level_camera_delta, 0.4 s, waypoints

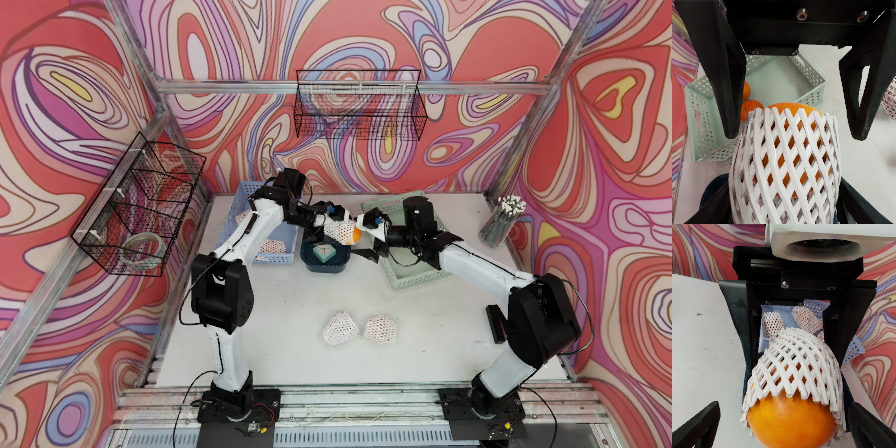R 54 659 500, -90 34 29, 18 -32 93, 88. L 6 665 520, 81 59 4, -17 30 -94, 68. Camera 885, 0 77 63, 100 0 0

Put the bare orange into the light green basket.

R485502512500502501501 L500503500499500500490
